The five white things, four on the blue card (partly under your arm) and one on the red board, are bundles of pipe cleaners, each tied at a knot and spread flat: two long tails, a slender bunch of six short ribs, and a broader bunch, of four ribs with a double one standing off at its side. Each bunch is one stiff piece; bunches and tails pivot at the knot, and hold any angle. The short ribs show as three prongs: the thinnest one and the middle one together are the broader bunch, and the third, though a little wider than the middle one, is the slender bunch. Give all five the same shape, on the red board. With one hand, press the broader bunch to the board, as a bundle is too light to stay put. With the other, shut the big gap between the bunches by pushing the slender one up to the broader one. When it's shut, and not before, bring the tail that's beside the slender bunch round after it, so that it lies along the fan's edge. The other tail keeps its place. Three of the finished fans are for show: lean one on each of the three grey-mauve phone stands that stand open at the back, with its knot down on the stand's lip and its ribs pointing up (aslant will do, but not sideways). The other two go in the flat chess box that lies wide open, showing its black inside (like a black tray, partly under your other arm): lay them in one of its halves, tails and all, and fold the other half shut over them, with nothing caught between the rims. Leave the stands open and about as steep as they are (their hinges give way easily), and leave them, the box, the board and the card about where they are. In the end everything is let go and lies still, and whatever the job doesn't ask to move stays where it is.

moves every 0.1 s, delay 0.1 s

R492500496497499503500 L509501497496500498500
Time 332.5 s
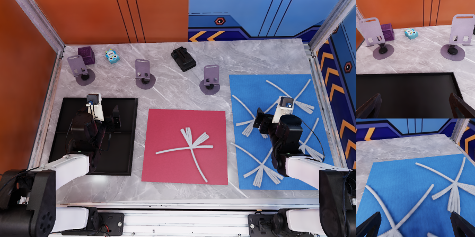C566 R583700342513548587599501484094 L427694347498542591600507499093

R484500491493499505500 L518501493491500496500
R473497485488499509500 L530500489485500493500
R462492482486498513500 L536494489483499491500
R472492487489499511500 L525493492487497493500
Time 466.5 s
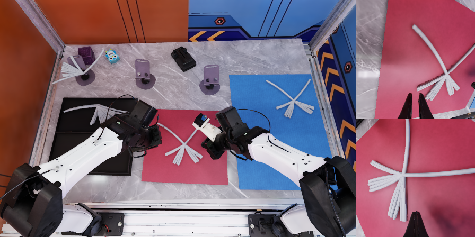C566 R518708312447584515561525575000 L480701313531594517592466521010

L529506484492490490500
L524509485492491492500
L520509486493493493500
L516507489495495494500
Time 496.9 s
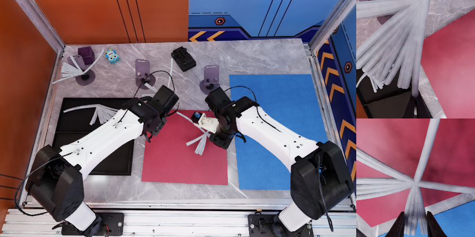C566 R531702315492600502550502586029 L467691334480588543577541452004

R466496495503503500490 L483473528513510503497
R468502495502504499490 L482471532514512504497
R469508493501504498490 L480471536515515505497
R470509494501504498490 L479471534514514504497
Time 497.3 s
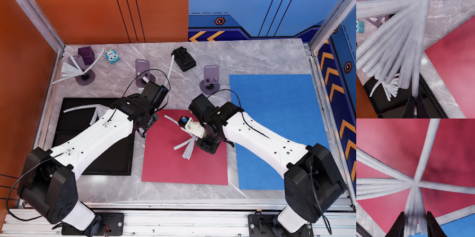C566 R519702311492600503550501587029 L461690341481584550567549444004

R476514497502503499490 L477470538515516504497
R486518503503504500490 L480468542516520504497
R492516507503504500490 L487470535515517503497
R496513505502503499490 L486470539516518504497
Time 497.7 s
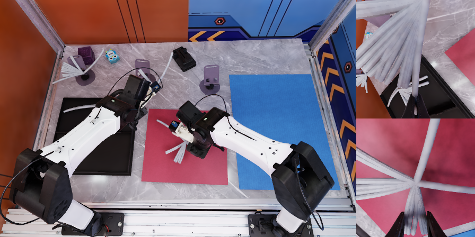C566 R514705309491600503550502587029 L453689349483581556556555438004

R497510503501503498490 L487469542517521505497
R498507502501502498490 L491470535515517502497
R499506502501502498490 L487471538516518504497
R499506502 L489474541516521505497
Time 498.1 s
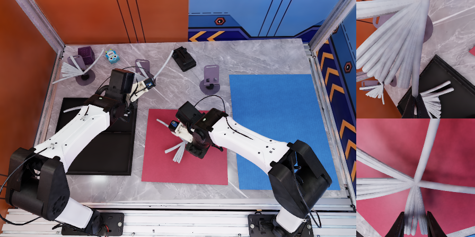C566 R513706309491600503551502586029 L447686357488576564542563434004

R499506502 L487477548517524507497
R499505501 L484480550516523507497
R499503501 L491481541514519505497
L496475539515518504497
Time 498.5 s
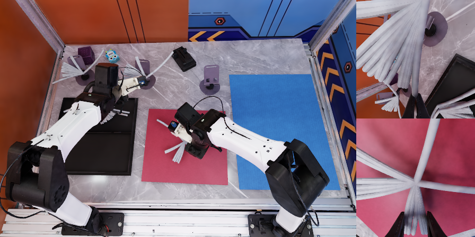C566 R513707309492600504551501586029 L441688367495571570525569432004

L499467538517516503497
L497466539517514502497
L495469535515512502497
L496471531514510501497
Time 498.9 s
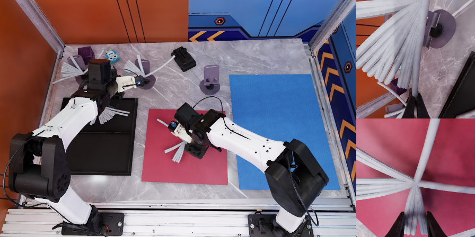C566 R513708310493600504552500585029 L439688374502568573512573432004

L498472524512508500497
L499474521512506499497
L499476519511505499497
L499479520511504498497
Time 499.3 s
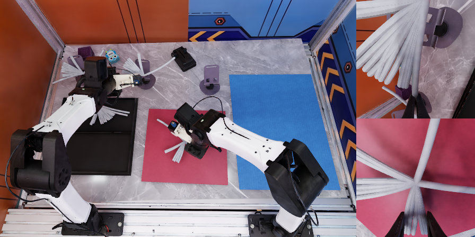C566 R513708310493600504552500585029 L438688377506566575505575433004

L498481520511504498497
L497481520511503498497
L497479518511502498497
L497477516511502498497
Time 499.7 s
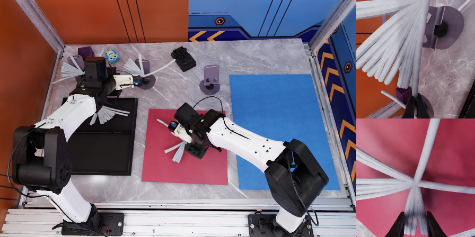C566 R513708310493600504552500585029 L438690379508565575502575434004

L498475515510501498497
L498476514509501498497
L498478513509501498497
L498478513509500498497
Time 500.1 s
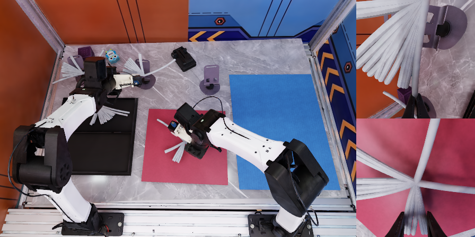C566 R513708310493600504552500585029 L438689379509564576502576435004

L498479512508500498497
L499482509506500498497
L500488506504500498497
L500494502
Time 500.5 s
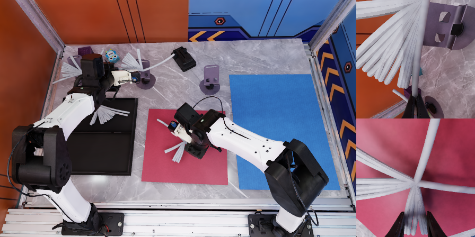C566 R513708310493600504552500585029 L438685382510559580503580440004

hold
hold
hold
hold
hold
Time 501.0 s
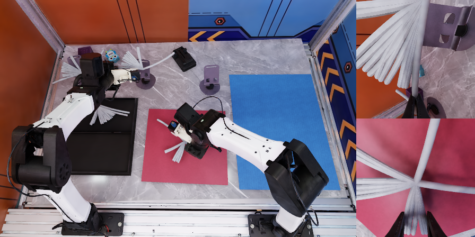C566 R513708310493600504552500585029 L438684383511558581503581441004

R500504500 L499507502
R500509500 L499514505
R500514500 L499524510
R501517499 L499533513500501501497
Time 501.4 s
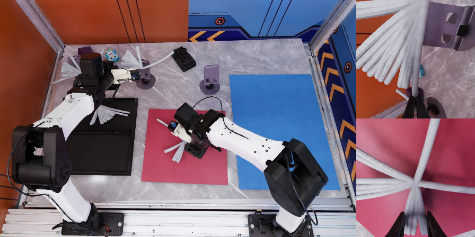C566 R512708310492600505552500585029 L437685384511557581504581442004

R502515498 L499529510
R502515498 L500523509
R502514498 L501517508
R502513497 L501514507
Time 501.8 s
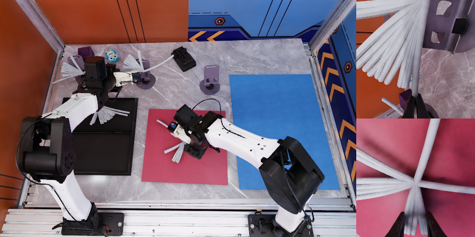C566 R512712310492600505552500585029 L437693386510558581504581441004

R503510497 L501518504
R503507497 L501518502
R503505497 L501516501
R503505497 L501518498
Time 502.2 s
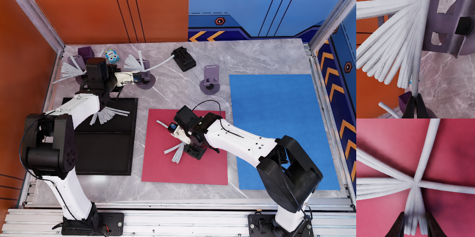C566 R512714311492600505552500585029 L437695388511557582504582443004

R504505496 L500520495
R503504497 L500520494
R502502498 L500524492497501501497
L500525491496501501497
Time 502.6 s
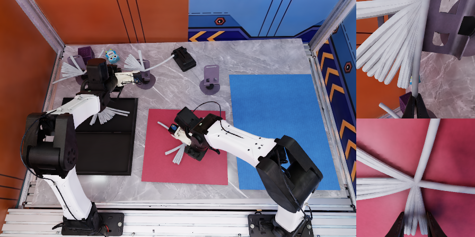C566 R513715310493600504552500585029 L437695389511555583504583444004

L500525491496501501497
L500523492496501501497
L500520493497501501497
L500519493497501502497
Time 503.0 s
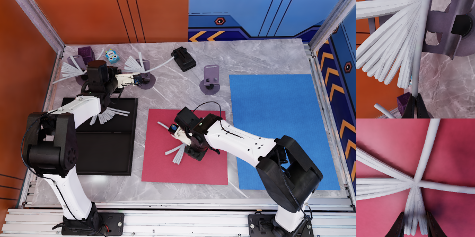C566 R513715310493600504552500585029 L437697388511555583505583444004

L500519493496501502497
L500517494496501502497
L500510496
L500504497
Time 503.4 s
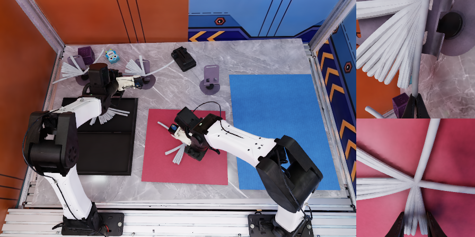C566 R513715310493600504552500585029 L437701387511557581504581442004

L500501499
hold
hold
hold
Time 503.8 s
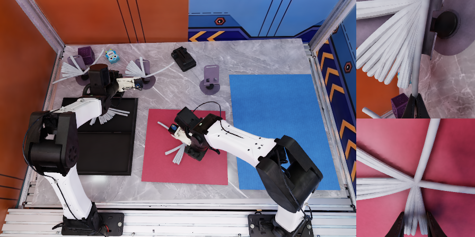C566 R513715310493600504552500585029 L437702386511558581503581442004

R500500500500500500520 L500500500500500500539
R500500500500500500520 L500500500500500500539
R500500500500500500518 L500499500500500500526
hold
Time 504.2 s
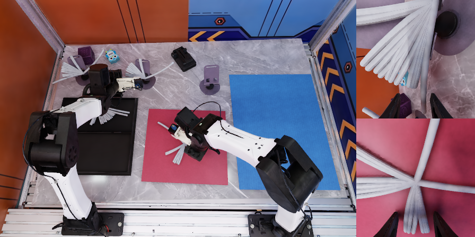C566 R513715310493600504552500585048 L437702386511558581503581442041

hold
hold
R499494501502500501500 L499494491
R497488502503500503500 L498489483
R495479504505500505500 L497481471
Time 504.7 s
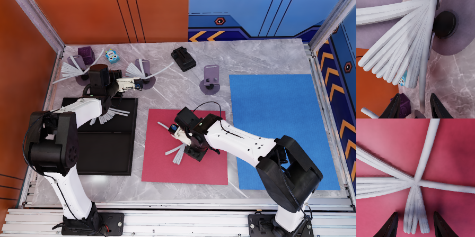C566 R513715310493600504552500585048 L437703385511559580502580440041

R493470506507500507500 L496465467
R493470507507500507500 L497461478505499499500
R493467507507500507500 L497467480502494495500
R493467506507500507500 L498479476497490491500
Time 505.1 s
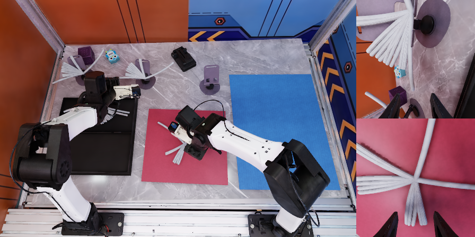C566 R512710310489599508552499585048 L436698376511559580503580440041

R498473507505502510500 L498491467491484487500
R502477509504503513500 L498493465489481485500
R506483510502505516500 L501492467489478484500
R506487511500506517500 L506495467488478483500
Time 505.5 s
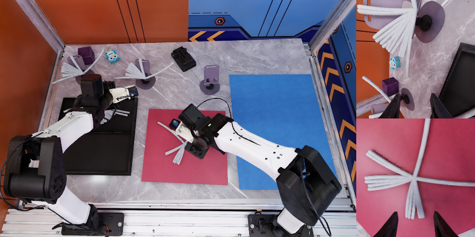C566 R512705311483598512553499585048 L435696367507565576519574435041

R503487512500505519493 L511498466487478483500
R499485511501504520493 L513500465487477483500
R498484511502504521486 L517501464487476483500
R498483512502504522490 L521501463487476483500
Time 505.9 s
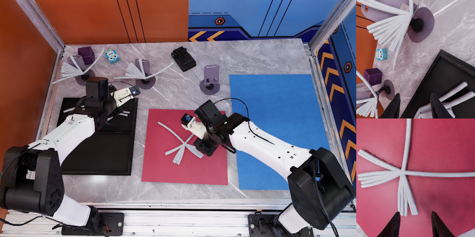C566 R517706313472595511560508580040 L439696358504573568541561432041

R498484512502504523486 L523500465487475484500
R497485513502505525491 L522500467487475484500
R495491511503503520486 L521498469487474484493
R493495511504501516490 L521493473489474484493
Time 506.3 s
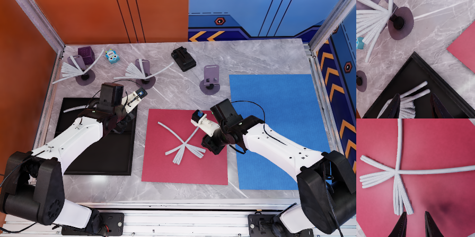C566 R521707315458590512563520575022 L448700347504583556562542434040

R491498511505500511480 L523488477490474484493
R491502510504499509485 L524487477491474484500
R492501508503499507500 L524488476490475484495
R493499506502499505500 L524490475490475484500
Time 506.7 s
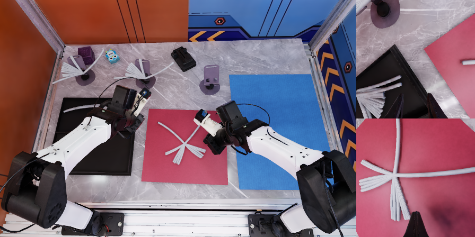C566 R520709316452586514563523575000 L455701339505589545580524445032

R494496505502499505500 L525490475489475483494
R495495505502500504500 L527490475489475483500
R495496504501500504500 L529490475489476482495
R496496504501500504500 L529491475489476482500
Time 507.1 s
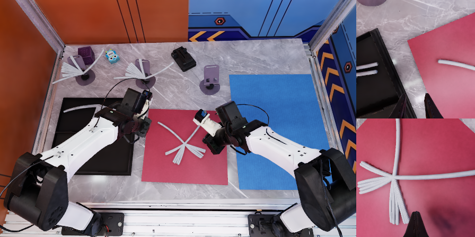C566 R520709317450586515562523575000 L463702331509593536592506462025

R497496503501500503500 L529492474488476483494
R498498502 L530491475488476483500
L531490475488476483494
L531490475488476482500
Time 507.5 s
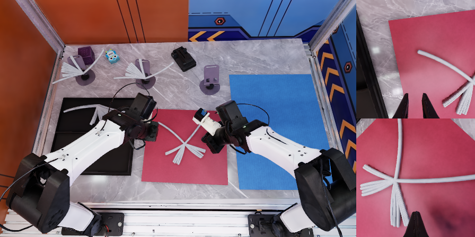C566 R519708317448584516561524575000 L471703323516595526598488483018

L531491475488477482495
L530492475488477483500
L530493473488477483495
L528494473488478484500
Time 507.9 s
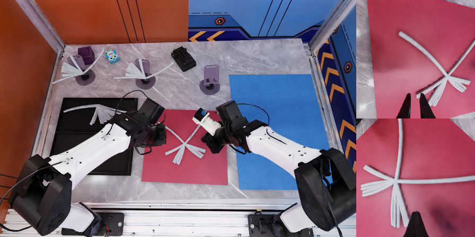C566 R519708317448584516561524575000 L481703316526595518596472505012

L521493480491482487500
L518495485493484488500
L515497489494485489500
L515499488495487490500
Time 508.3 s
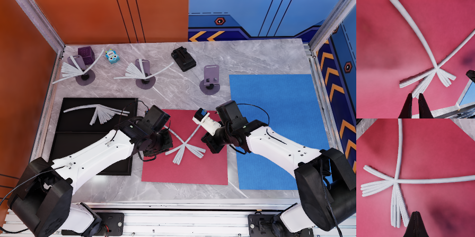C566 R519708317448584516561524575000 L487704310534593513590464525010

L512496492496490492500
L510497495499494494490
L507498498500496496490
L504501497501498497500
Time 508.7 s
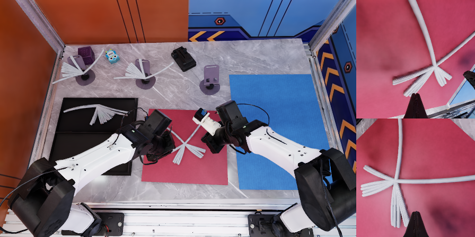C566 R519708317448584516561524575000 L490706308539591513584459535000

L504503496
L503505496
L504505497
L503503497
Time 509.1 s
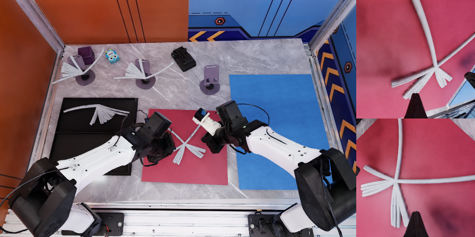C566 R519708317448584516561524575000 L490707307540591513584458535000

L502502497
L501502497
L501502496
L500502496
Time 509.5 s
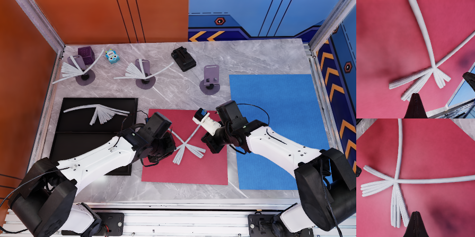C566 R519708317448584516561524575000 L491707308541590514583456535000

L500502496
L499502498
L499501499
hold
